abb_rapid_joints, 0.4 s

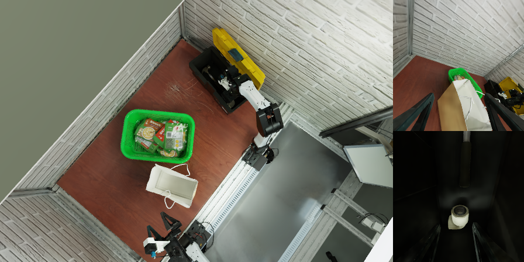R joints -26 99 70 -58 -7 -14, 297 -430 74, 11 7 -99, -22 -97 -9, 55. L joints -5 29 66 -48 9 -27, 185 258 393, 95 -23 -21, -11 -87 47, 88. Camera 171 26 1443, 11 -14 -98, -78 -62 0
T_ROB_R: MoveAbsJ [-26.1,98.6,70.3,-57.6,-6.9,-13.7], vmax, fine, tool0;
T_ROB_R: g_MoveTo 54.7;
T_ROB_L: MoveAbsJ [-4.9,29.1,65.6,-48.2,8.6,-27.5], vmax, fine, tool0;
T_ROB_L: g_MoveTo 88.4;

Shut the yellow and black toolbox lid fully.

T_ROB_R: MoveAbsJ [-23.6,82.5,66.0,-57.7,4.0,-13.4], vmax, fine, tool0;
T_ROB_R: g_MoveTo 55.9;
